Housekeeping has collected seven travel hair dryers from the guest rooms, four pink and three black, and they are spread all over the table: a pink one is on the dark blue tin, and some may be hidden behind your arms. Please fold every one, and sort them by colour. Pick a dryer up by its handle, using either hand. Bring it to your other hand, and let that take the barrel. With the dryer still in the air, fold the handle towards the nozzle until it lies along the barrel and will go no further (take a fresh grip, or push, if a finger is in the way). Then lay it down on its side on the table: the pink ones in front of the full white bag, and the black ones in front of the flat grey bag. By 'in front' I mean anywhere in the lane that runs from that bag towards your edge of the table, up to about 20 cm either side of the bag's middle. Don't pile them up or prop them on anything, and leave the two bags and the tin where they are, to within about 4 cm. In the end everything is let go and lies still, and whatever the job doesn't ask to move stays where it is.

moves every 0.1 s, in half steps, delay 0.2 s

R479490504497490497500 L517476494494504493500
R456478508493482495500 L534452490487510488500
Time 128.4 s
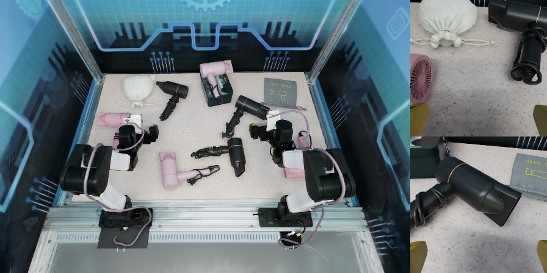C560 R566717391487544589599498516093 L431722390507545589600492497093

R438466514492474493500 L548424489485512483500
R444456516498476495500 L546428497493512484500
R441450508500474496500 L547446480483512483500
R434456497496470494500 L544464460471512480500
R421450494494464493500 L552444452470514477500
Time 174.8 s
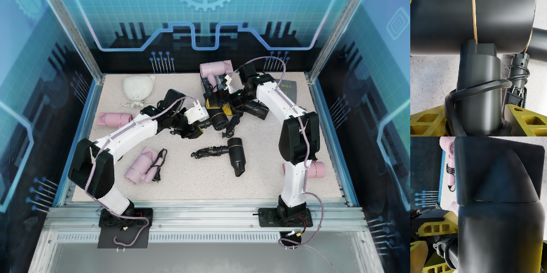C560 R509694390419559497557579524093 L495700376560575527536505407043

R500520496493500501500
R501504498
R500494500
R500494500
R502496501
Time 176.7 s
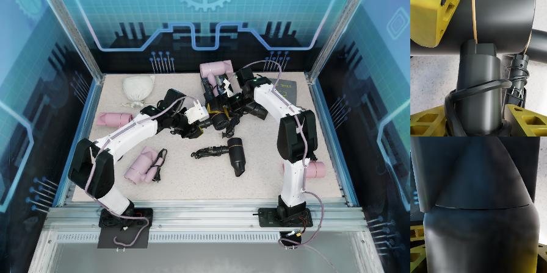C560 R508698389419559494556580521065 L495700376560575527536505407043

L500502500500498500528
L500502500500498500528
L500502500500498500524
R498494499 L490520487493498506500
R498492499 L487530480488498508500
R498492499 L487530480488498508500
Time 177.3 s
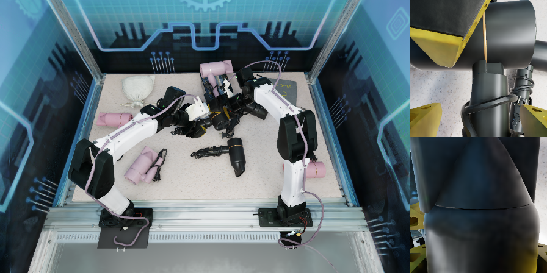C560 R509699389420559494557579521065 L497696378563571531536509407070

R498492499 L487530480488498508500
R498492499 L476502475488498508500
R498492499 L466470471488498508500
R498494499 L462436472491498505500
R498494499 L473430483
R498494499 L477428471499498502500
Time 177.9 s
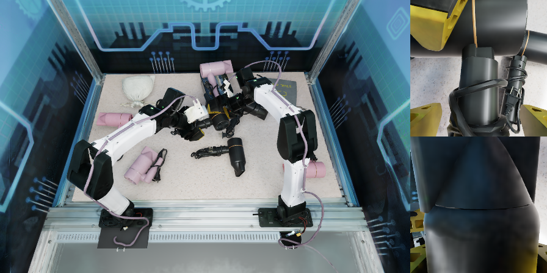C560 R509699389420559494557579521065 L494696374560576526536504407070

R498494499 L476442454495496502500
R498494499 L477446444493496506500
R498494499 L485464446494494504460
R498494499 L496484451496494505460
R498494499 L497506458496494505460
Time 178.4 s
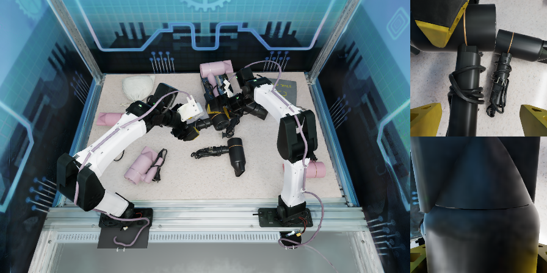C560 R509699389420559494557579521065 L490683366560576526537504407051

R500494500 L494522465495492507469
R500494500 L493526474495492507479
R498494499 L495520481496492505500
R498494499 L497514486499492504500
R498494499 L496510488499492502500
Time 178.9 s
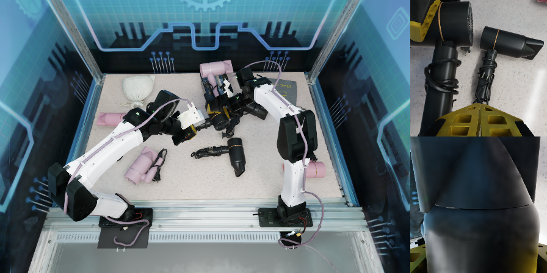C560 R509699389420559494557579521065 L490685358558577525537502407000

R500494500 L498510488501494503500
R500496500 L499508491501494503500
R500496500 L500506496
R500496500 L499504502
L498504506
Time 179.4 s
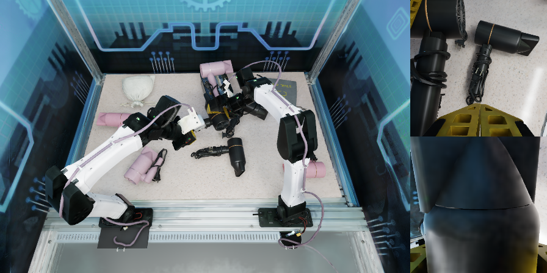C560 R508699389419559494557580521065 L490686355557578525538501408000

L498504506
L498502506
L499502504
L500500504
L502500505
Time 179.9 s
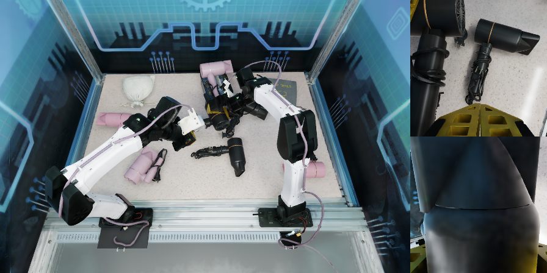C560 R508698389419559494557580521065 L490687355556579525540501408000

L502498505
L503498503
hold
R499496502
hold
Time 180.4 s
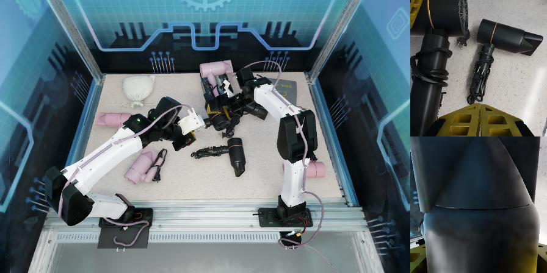C560 R508699389419559494557580521065 L490686355556578527540502409000

hold
L501530496
L502560494
L504584491
L507558499
L514538529507500494500
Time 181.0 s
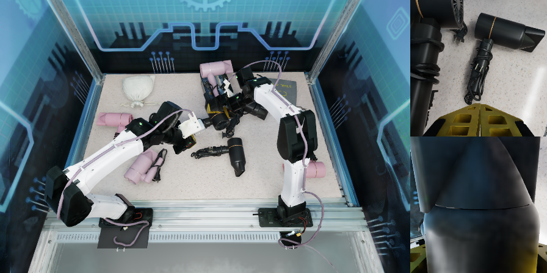C560 R508698389419559494557580521065 L489696353554580524540501408000

L517530559507498492500
L514532555504500495500
L485532559
L463518560
L461508553
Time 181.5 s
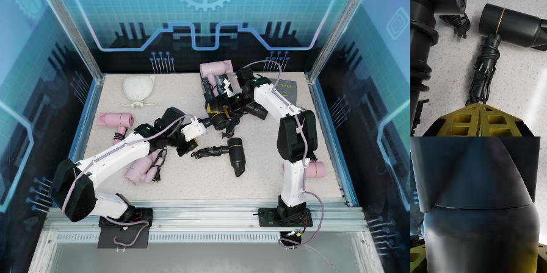C560 R508698389419559494557580521065 L491703359555579527542502409000

L467504560501508498500
L473500573501508498500
L475496572
L485494580
L497492583500506500500
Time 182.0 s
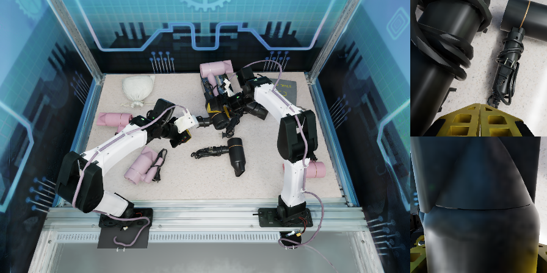C560 R509698390419559495557580520065 L483704371556578528542501409000

L503490583500506500500
R497502497 L515488580503506499500
R497502497 L524488570501506498500
R497502497 L531490562501506498500
R497502497 L529490557501506496500
